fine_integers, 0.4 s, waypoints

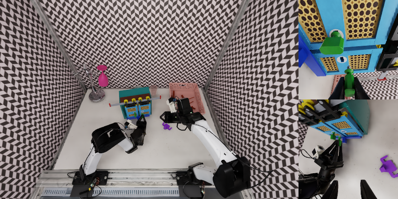R 297 -134 202, 42 60 -68, 31 -80 -51, 36. L 362 4 102, 100 -8 0, -1 -8 100, 12. Camera -119 -55 878, 64 1 -77, 0 -100 -1
29711,-13409,20180,-24215,-2212,-6884,3550,36198,439,10200,12967,11120,12095,1222

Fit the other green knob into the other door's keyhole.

29860,-17326,20722,-24164,-5630,-11145,3616,36969,86,8713,11965,12354,12314,0
